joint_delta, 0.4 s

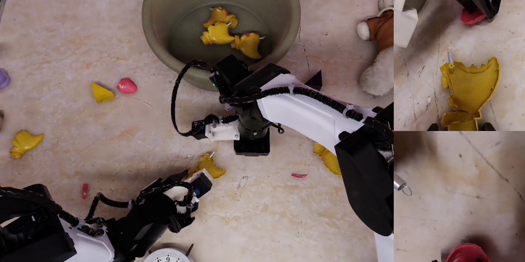R joints 37 121 85 -54 1 -52, 312 -72 22, 0 -1 -100, 100 -3 0, 30. L joints -58 99 14 52 -23 13, 229 53 24, 72 -45 -52, -67 -64 -38, 36. Camera -7 -1 850, 39 4 -92, 2 -100 -4

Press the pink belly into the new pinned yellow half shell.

R500508498502498498495 L500501500500500500495
